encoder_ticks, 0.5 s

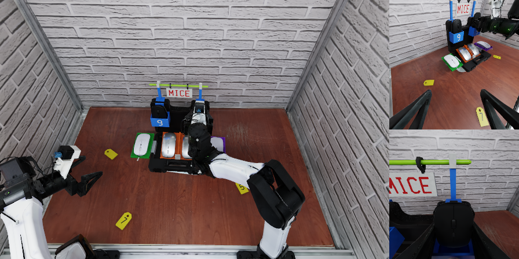R joints 40 103 65 38 43 1, 467 -71 266, 100 -7 -2, -7 -100 -1, 56. L joints 36 51 48 -55 63 55, 239 292 244, 72 -57 -40, -62 -78 0, 91. Camera -119 -43 881, 63 -1 -77, 0 -100 2
2502,3221,2782,2481,2536,2060,56,2462,2628,2598,1422,2759,2676,91

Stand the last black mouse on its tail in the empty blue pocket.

2499,3221,2803,2434,2533,2068,50,2462,2628,2598,1422,2759,2676,92
